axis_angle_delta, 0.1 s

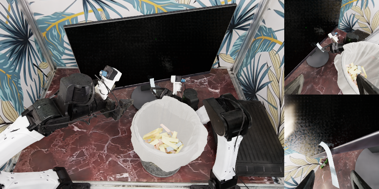R 415 -64 160, 59 81 1, 50 -36 -79, 60. L 219 65 361, 65 -65 -39, -71 -71 0, 92. Camera -208 -12 867, 65 1 -76, 1 -100 0

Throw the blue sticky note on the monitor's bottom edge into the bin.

right position: 0.5 0.4 0.8; rotation: -0.03 -0.69 -0.72 0.9; gripper: 3.7
left position: 0.0 0.0 0.0; rotation: 0.66 0.47 -0.59 0.1; gripper: 9.2
